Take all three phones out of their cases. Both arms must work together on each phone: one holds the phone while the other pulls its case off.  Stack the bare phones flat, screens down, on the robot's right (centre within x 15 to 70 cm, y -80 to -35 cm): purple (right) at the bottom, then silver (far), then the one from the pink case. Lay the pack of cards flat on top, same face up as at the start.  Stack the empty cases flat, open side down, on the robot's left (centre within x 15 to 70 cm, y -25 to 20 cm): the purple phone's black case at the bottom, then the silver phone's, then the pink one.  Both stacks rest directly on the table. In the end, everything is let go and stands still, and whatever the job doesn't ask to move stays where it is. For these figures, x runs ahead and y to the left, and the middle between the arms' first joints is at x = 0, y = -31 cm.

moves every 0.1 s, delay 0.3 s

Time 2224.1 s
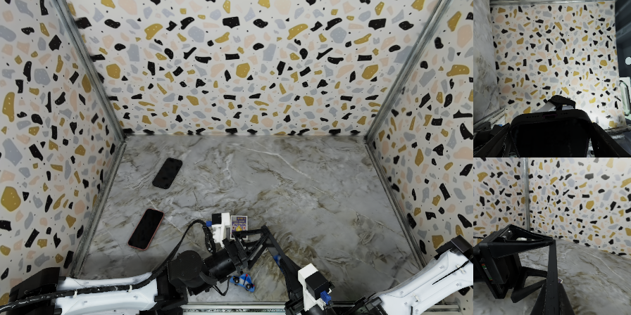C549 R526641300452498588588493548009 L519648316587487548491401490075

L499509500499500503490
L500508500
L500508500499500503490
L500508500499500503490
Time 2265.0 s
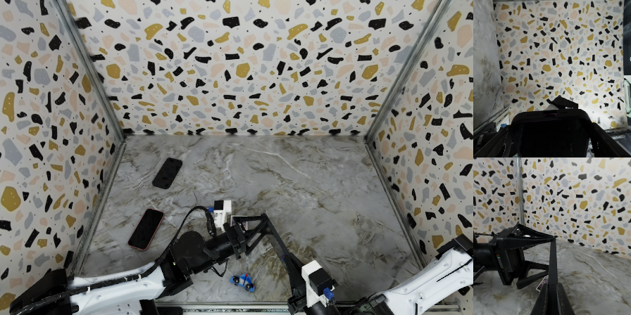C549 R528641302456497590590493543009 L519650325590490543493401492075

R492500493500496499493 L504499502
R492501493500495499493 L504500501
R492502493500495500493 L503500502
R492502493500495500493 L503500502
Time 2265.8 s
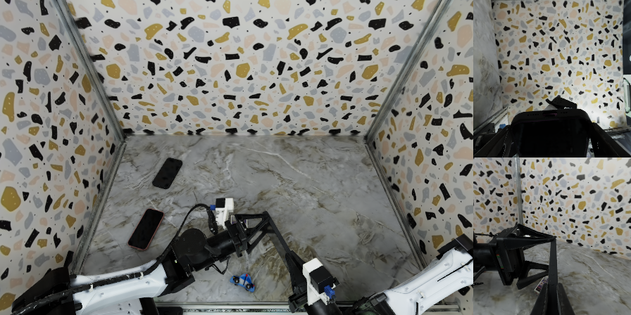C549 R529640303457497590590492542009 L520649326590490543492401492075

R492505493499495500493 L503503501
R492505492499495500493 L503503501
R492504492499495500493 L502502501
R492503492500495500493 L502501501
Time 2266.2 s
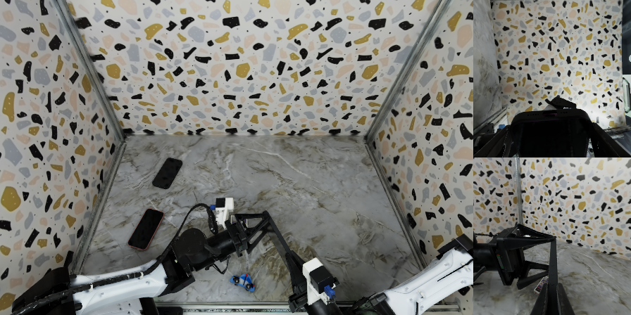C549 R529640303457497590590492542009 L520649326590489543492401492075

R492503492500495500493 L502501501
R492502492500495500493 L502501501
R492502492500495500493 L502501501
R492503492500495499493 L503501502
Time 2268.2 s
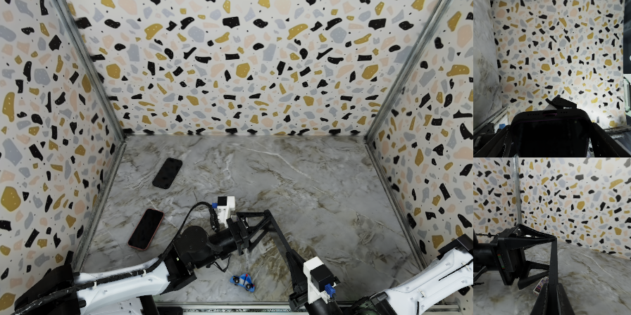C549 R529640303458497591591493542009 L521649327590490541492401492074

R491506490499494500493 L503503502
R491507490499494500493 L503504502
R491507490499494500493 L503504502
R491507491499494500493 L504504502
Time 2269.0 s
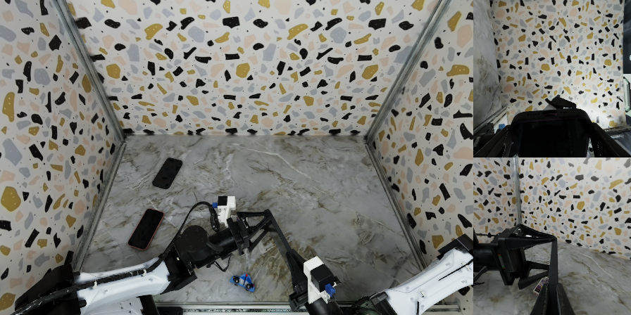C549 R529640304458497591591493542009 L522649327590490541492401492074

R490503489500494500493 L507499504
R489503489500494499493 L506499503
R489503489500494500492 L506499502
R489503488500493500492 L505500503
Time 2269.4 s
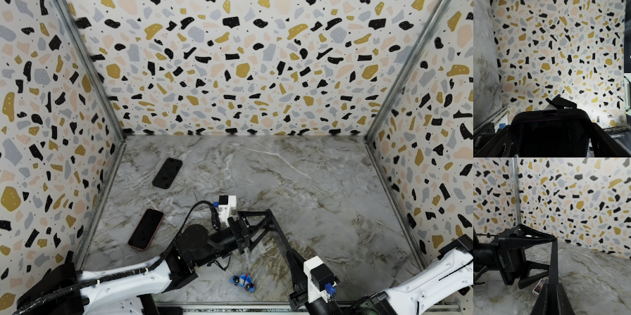C549 R530640304459497591591493541009 L522649328591490540492401493074

R489504488500493500492 L505500503
R489504488500493500492 L504501503
R489505488499493500492 L505502503
R489506488499493500492 L504502502
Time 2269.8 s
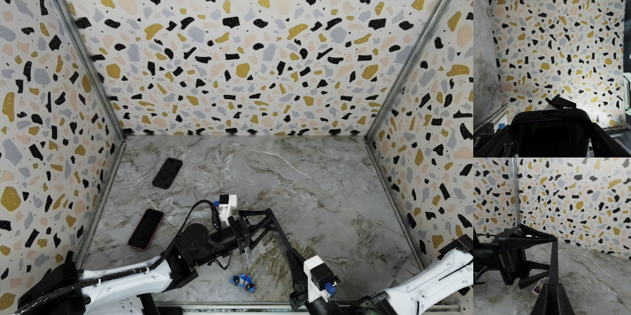C549 R530640304459497591591492541009 L522649328591489540492401492074

R489507488499493501492 L505503502
R489507488499493501492 L504503503
R489506488499493500492 L504503503
R489506488499493500492 L504502502
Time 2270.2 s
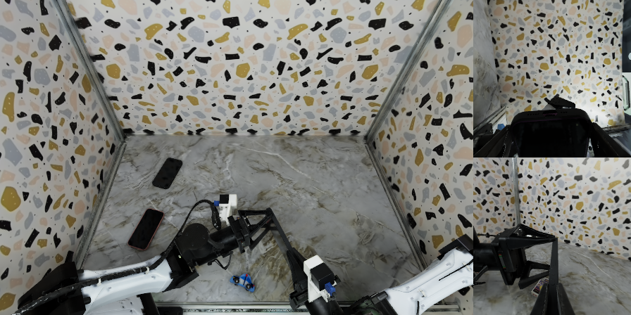C549 R530639304459497591591492541009 L522648328591489540491401492074

R489506488499493500492 L504502502
R489505488499493500492 L504502502
R489504488500493500492 L504501502
R488504488500493500492 L504500502
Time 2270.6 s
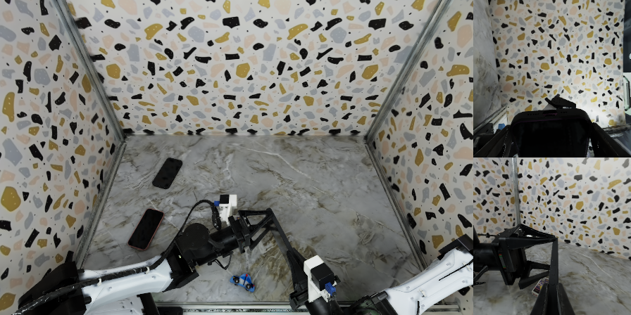C549 R530640304459497591591492541009 L522649328591490540492401492074

R488504488500493500492 L503500502
R489504488500493500492 L504500503
R489505488500493500492 L504501503
R489506488499493500492 L504502502
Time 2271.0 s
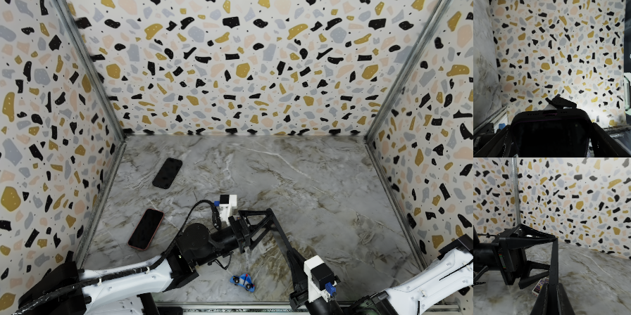C549 R530640304459497591591493541009 L522649328591490540492401492074

R489507488499493500492 L504503502
R489507488499493501492 L504504502
R489507488499493501492 L503503503
R489507488499493500492 L503503503
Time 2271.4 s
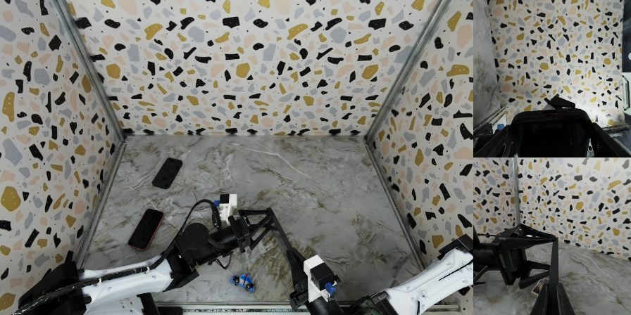C549 R530639304459497591591492541009 L523648328591489540491401492074

R489507488499493500492 L504503502
R489506488499493500492 L504503501
R489505488499493500492 L504502502
R489505488500493500492 L503501502
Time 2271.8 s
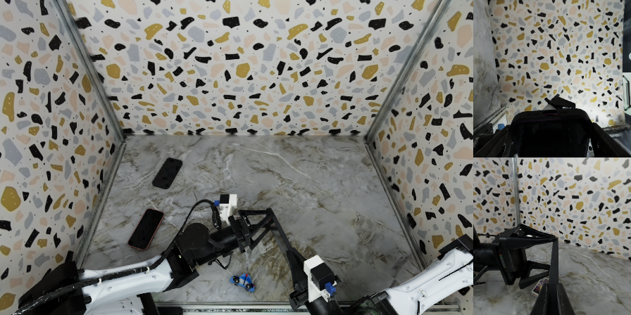C549 R530639304459497591591492541009 L523648328591489540492401492074

R488504488500493500492 L503501502
R488504488500493500492 L503501502
R488504488500493500492 L504501503
R489505488500493500492 L505501503500500502490
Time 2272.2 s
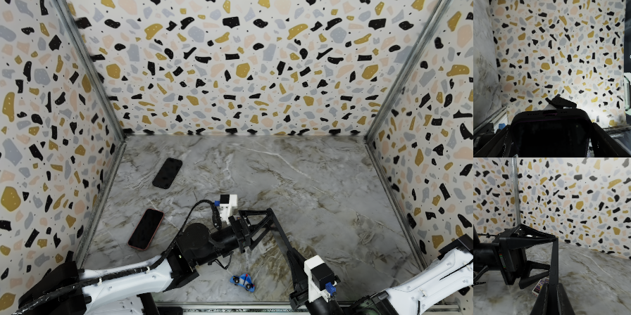C549 R530640304459497591591493541009 L523649328591490540492401493074

R489506488499493500492 L506502504
R489507488499493501492 L507503504499501503490
R489508488499493501492 L508503504499501503490
R488508488499493500492 L508502504499501503490
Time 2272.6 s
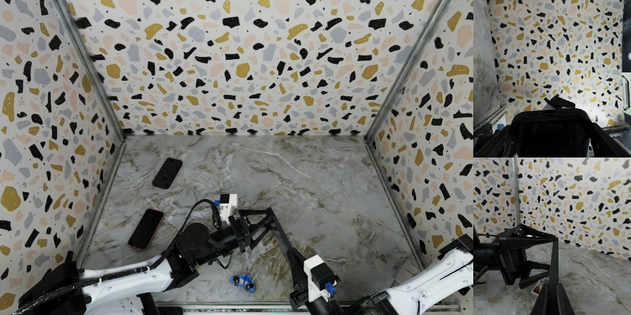C549 R530639304459497591591492541009 L523648328591489540491401492074

R488508487499493500492 L507503503499501503490
R488508486499493500492 L506503504
R487507486499492500492 L506503503
R487506486500492500492 L506502503
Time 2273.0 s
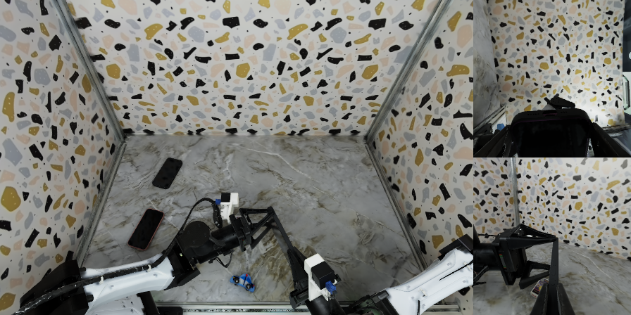C549 R530639305460497591591492540009 L523648329591489539491401492074

R487506485500492499492 L505501503
R487505485500492499492 L505500503
R487505485500492499492 L505500502
R487505485500492499492 L505500502
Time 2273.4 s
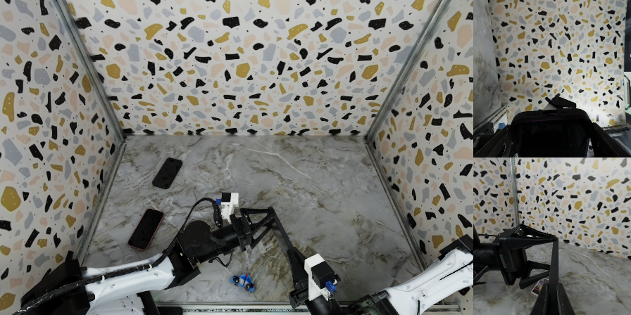C549 R530640305460497592591493540009 L523648329592490539492401493074

R487505485500492499492 L505501503
R487505485500492499492 L505500503
R487505485500492499492 L505501503
R487505485500492499492 L505501502
R487506485500492499492 L505501502
R487506485500492499492 L506501503
R487506485500492499492 L507501504
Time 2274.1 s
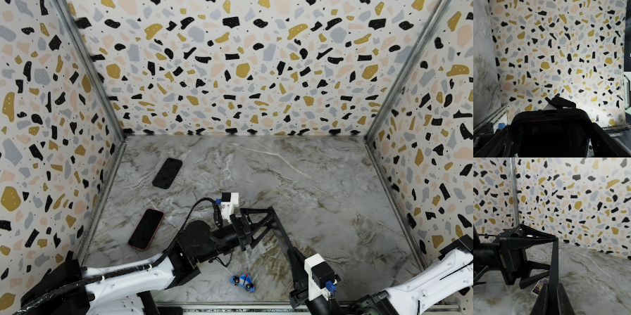C549 R530639305460497592591493540009 L523648329592490539492401493074

R487506485500492499492 L508500504
R487506485500492499492 L508500505
R487506485500492499492 L509499505500501502490
R487506485500492499492 L509499505
R486506485500492499492 L508499504
R486507484500492499492 L507498504
R485507483500491499492 L507499503
R485507483500491499492 L507500503
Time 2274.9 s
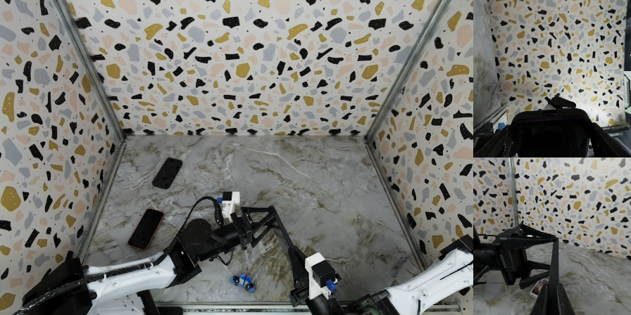C549 R531639305461497592592493539009 L524648330592490538492401493074

R485507483500491499492 L507500503
R485507483500491499492 L507500503
R485507483500491499492 L507500503
R485507483500491499492 L506500503
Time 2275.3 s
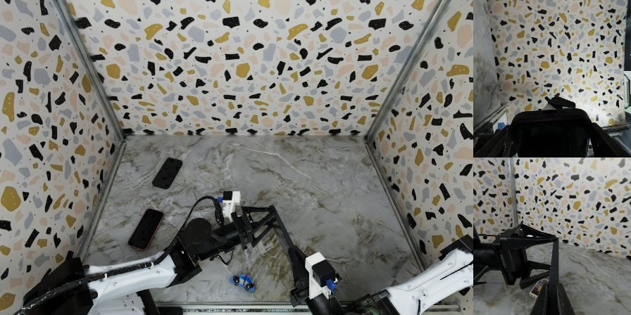C549 R531639305461497592592493539009 L524648330592490538492401493074

R485508483500491499492 L506500503
R486508483500491499492 L507501503
R486508483500491499492 L507502503
R485508483500491499492 L507501503
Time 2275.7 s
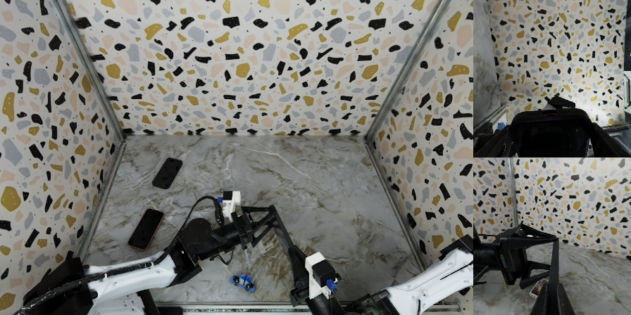C549 R531639305461497592592493539009 L524648330592490538492401493074

R485508483500491499492 L506500503
R486508483500491499492 L508501504
R486508483500491499492 L508501504
R485508483500491499492 L509501505
R485508483500491499492 L509499505500501502490
R485508483500491499492 L510499505
R485508483500491499492 L510497505
R485508482500491499492 L509497504
R484509482500490499492 L508497503
R484509481500490499492 L508498503
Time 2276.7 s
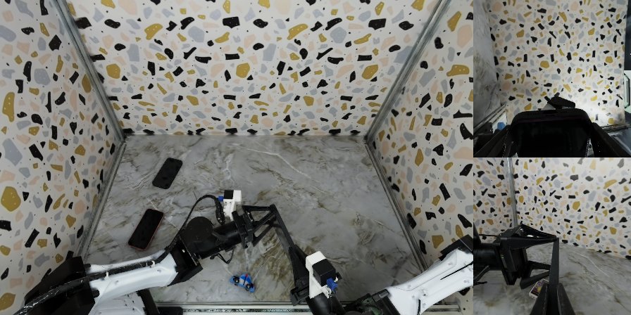C549 R531639306461497592592493538009 L525648330592490537492401493074

R484509481500490499492 L508498503
R484509481500490499492 L508499503
R484509481500490499492 L508498503
R484509481500490499492 L508499503
R484509481500490499492 L508499503
R484509481500490499492 L508499503
R484509481500490499492 L508498503
R484509481500490499492 L508498503
R484509481500490499492 L507499503
R484509481500490499492 L507499503
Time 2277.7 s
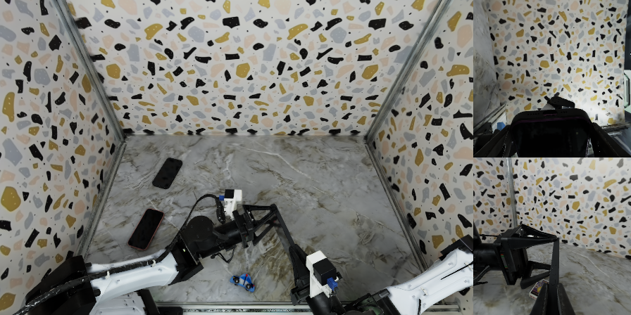C549 R531638306462497592592494538009 L525647330593490536492401493074

R484509481500490499492 L508499504
R484509481500490499492 L510500504
R484509481500490499492 L510499505500500502490
R484510481500490499492 L511497505
R483510481500490499492 L511498505500501502490
R483510481500490498492 L511498505
R483510480500490498492 L510498505
R482511480500490498492 L509498504
R482511480500490498492 L509498504
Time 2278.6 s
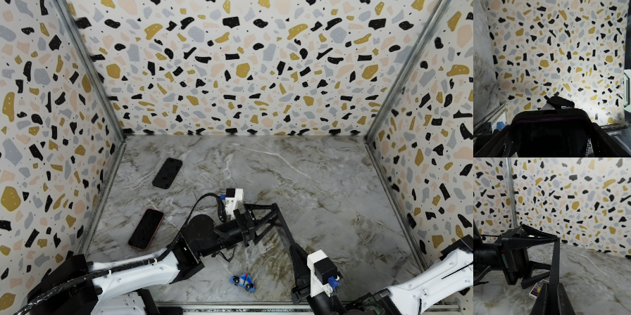C549 R531638306462497592592494538009 L526647331593490535492401493074

R482510480500490498492 L509498504
R482509480501490498492 L509498504
R482509479501490497492 L509498504
R482509479501490497492 L509498504
